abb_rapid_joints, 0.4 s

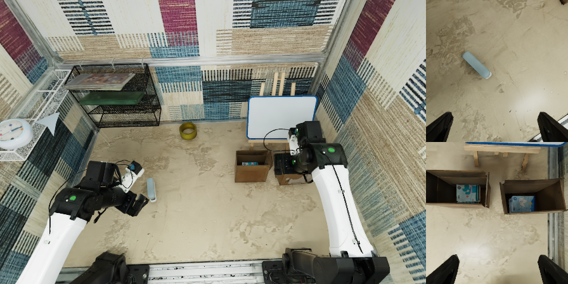R joints -1 73 84 -74 0 0, 285 -307 254, 44 -1 -90, -1 -100 0, 93. L joints -12 54 61 -66 9 19, 218 232 210, 45 -25 -86, -54 -84 -4, 91. Camera -108 -48 901, 62 1 -79, -2 -100 -3
T_ROB_R: MoveAbsJ [-0.6,72.9,84.1,-74.1,-0.2,-0.4], vmax, fine, tool0;
T_ROB_R: g_MoveTo 92.5;
T_ROB_L: MoveAbsJ [-11.7,53.6,61.1,-66.0,8.9,19.5], vmax, fine, tool0;
T_ROB_L: g_MoveTo 91.0;

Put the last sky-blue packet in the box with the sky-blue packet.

Stop;
